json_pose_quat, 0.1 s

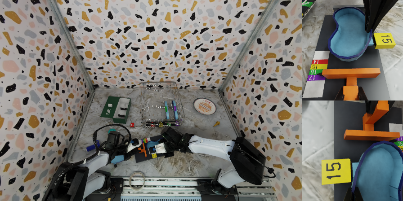R 174 10 57, 6 54 -84, 95 24 21, 3. L 181 133 56, 22 -83 -52, -97 -25 0, 16. Camera -110 67 870, 64 -1 -77, 1 -100 2
{"right": {"position": [0.174, 0.010, 0.057], "rotation": [0.142, -0.568, -0.774, -0.242], "gripper": 0.003}, "left": {"position": [0.181, 0.133, 0.056], "rotation": [0.300, 0.691, -0.532, 0.387], "gripper": 0.016}}

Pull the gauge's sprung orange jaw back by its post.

{"right": {"position": [0.175, 0.008, 0.034], "rotation": [0.131, -0.572, -0.771, -0.247], "gripper": 0.000}, "left": {"position": [0.180, 0.136, 0.058], "rotation": [0.302, 0.692, -0.531, 0.385], "gripper": 0.001}}
